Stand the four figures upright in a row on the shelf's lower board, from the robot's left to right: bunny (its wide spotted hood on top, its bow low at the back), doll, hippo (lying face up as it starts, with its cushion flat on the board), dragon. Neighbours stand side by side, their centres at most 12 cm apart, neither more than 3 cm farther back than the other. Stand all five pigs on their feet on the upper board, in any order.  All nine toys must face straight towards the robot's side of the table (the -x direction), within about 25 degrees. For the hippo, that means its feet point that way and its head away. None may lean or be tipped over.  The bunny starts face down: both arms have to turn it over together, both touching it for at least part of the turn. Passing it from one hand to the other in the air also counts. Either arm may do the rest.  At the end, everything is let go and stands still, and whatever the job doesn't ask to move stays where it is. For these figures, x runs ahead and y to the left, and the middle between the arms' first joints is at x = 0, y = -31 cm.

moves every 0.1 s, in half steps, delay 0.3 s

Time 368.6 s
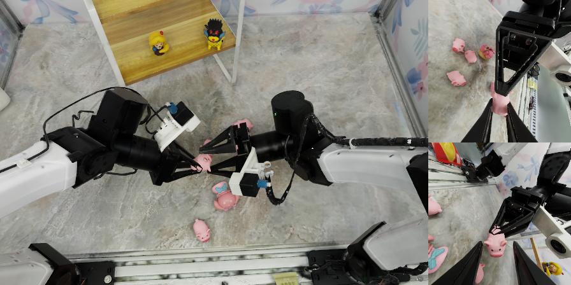C564 R492643307403524490474416547049 L491644306581559499535451420022

R498504504502506499494
R498504504502506499494
R500504503502504499494
R500504503502504499494
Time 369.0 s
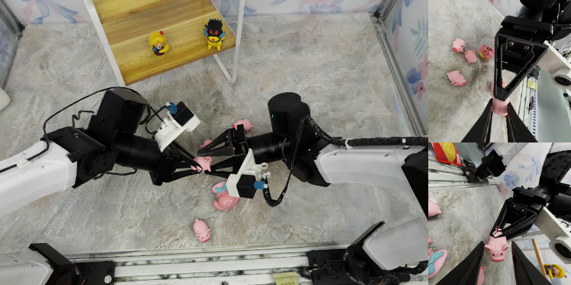C564 R491644307403524490474416548042 L491644306581559499535451420022

R501504502500502500494
R501502502501502502494
R500500500501502502494
R500498500501500502494
